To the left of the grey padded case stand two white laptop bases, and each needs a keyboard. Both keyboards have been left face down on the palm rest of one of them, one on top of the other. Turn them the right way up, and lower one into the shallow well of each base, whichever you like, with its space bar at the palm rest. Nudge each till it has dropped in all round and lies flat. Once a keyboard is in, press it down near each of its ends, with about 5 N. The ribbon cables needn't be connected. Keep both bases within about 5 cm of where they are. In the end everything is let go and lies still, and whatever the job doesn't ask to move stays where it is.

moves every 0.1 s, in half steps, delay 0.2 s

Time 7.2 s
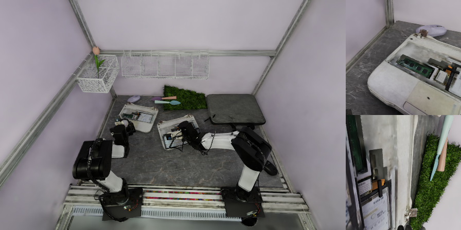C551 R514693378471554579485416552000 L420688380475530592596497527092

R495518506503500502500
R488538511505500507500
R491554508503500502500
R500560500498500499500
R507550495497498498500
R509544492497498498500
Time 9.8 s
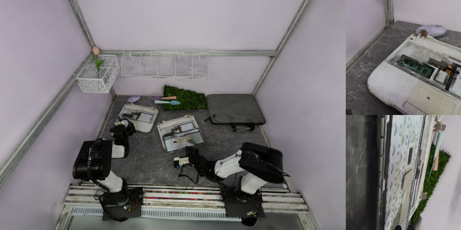C551 R521701343460536584483407532006 L420688380475530592596497527092

R517532511505506504515
R511500512505506509500
R510478510506506512500
R512484507504506508500
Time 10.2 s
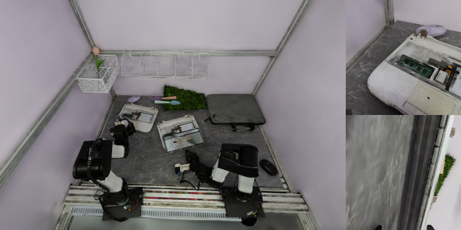C551 R522710342460536584481407531036 L420688380475530592596497527092

R515488507503506505500
R515488507503504505500
R513490506503504505500
R509492505
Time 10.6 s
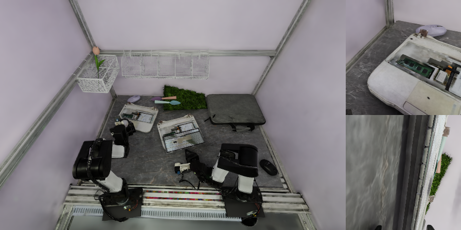C551 R522709342460534585483406530036 L420688380475530592596497527092

R502492501
R500496500
hold
hold
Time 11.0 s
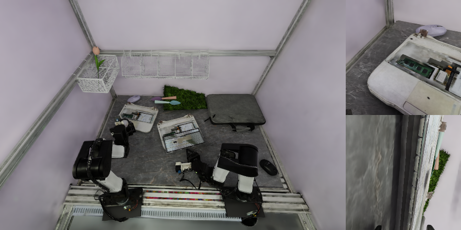C551 R523708343460533586486405529036 L420688380475530592596497527092

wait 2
R497500513500504500500
R492500527502506501500
R487500538500510503500
R483504543500510503500
R485512542500510500500
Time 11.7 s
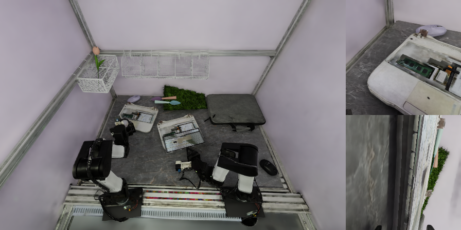C551 R523706346463531587488405529036 L420688380475530592596497527092

R488518541498510499500
R488518534498508499500
R489514527498506499500
R493514515498504496490
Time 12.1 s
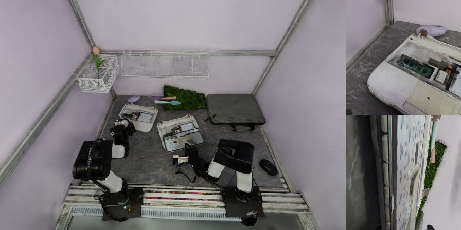C551 R521706353467529590493404528036 L420688380475530592596497527092

R495512506497502495490
R498508503497500495476
R499504502497500495481
R502500501495502493484
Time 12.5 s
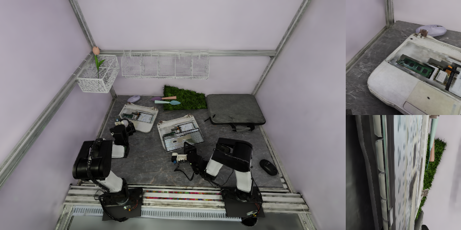C551 R520706354468529590492404528016 L420688380475530592596497527092

R506504499493502489492
R508504493490502484495 L547486496509528469500
R514506486485500478500 L593472492519556441500
R480452484495476491500 L627454479522574415491
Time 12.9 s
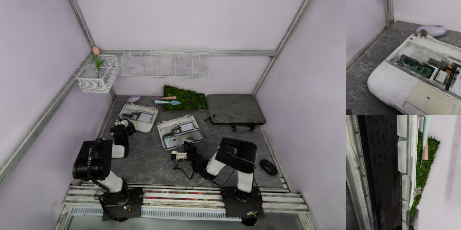C551 R520701355469526591494404526003 L421688380477531592597495526092

R446402485504450501500 L636436470522582402491
R445398495513428510497 L645430470511584396481
R462418506517414508497 L650432466502588394486
R480450509516408505497 L658438465486590396480
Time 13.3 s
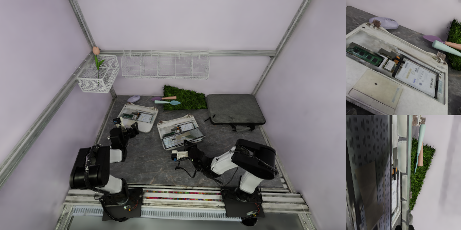C551 R517688354456525586492403524003 L437684377521524595588453493077

R473456502518402507497 L657442467476592402486
R459444490522394517497 L662448470461592408480
R454432484524390524497 L668448473453594414487
R456432488525386530497 L666454474446592426487
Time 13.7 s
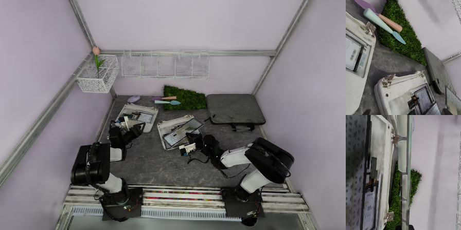C551 R521685362430522568487402518003 L459682374565513575546415475051

R465438490525382530497 L660462476443588437493
R476460511520400526497 L632474485454572455500
R486482527515420520497 L606482490465556470500
R488492508510444513497 L559480493482534483500
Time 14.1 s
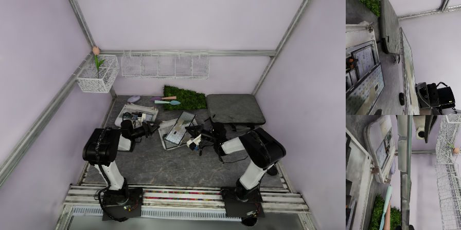C551 R519678369406505533497400507004 L486680372593502537505400492039

R490496487504462508497 L527478496495518491500
R491494473499474504497 L507480498502510494500
R491496480498480503497 L504484501504506495500
R492500488496486502497 L503486502505504497500
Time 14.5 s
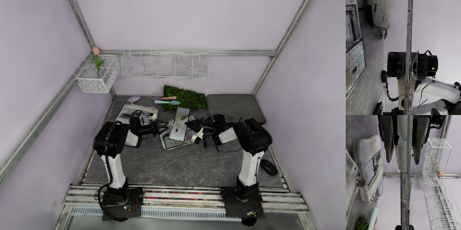C551 R519677372401499515501400501004 L493680371597498525498400502039

R491502493494490501497 L503488505
R494504498494494501497 L501490506
R496506499 L502494504
R497506500 L502500501
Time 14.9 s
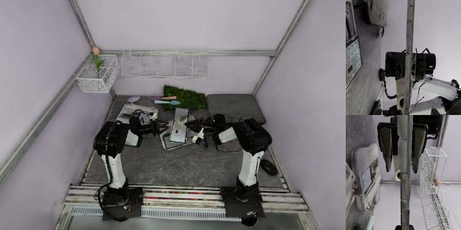C551 R518676370401498511502400501004 L493678371597496523496400500039

hold
hold
hold
hold
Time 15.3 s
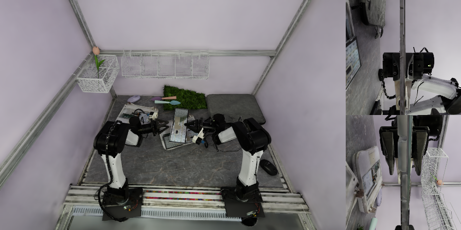C551 R518677370400498510502400503004 L494678371597496523496400500039

hold
L516502505499496502500
L537504509496494502500
L553500504498498503500
L560498499498502503500
L537502502498500503462
L516504505498496503462
